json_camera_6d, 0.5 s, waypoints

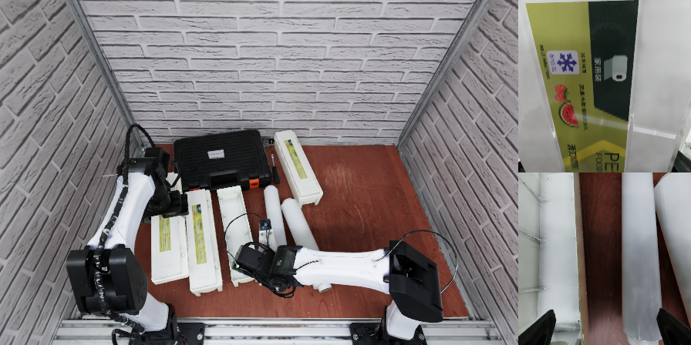R 20 246 815, -9 3 100, 99 -11 9, 97. L -271 132 804, -5 56 82, 97 -16 17, 88. Camera 885, 1 -62 -78
{"right": {"position": [0.020, 0.246, 0.815], "rotation": [-0.111, -0.994, 0.017, 0.990, -0.109, 0.088], "gripper": 0.097}, "left": {"position": [-0.271, 0.132, 0.804], "rotation": [-0.232, -0.810, 0.538, 0.971, -0.161, 0.175], "gripper": 0.088}}

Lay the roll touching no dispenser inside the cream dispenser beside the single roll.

{"right": {"position": [0.043, 0.176, 0.853], "rotation": [-0.116, -0.980, 0.160, 0.990, -0.101, 0.099], "gripper": 0.069}, "left": {"position": [-0.270, 0.133, 0.794], "rotation": [-0.219, -0.815, 0.536, 0.975, -0.166, 0.146], "gripper": 0.076}}
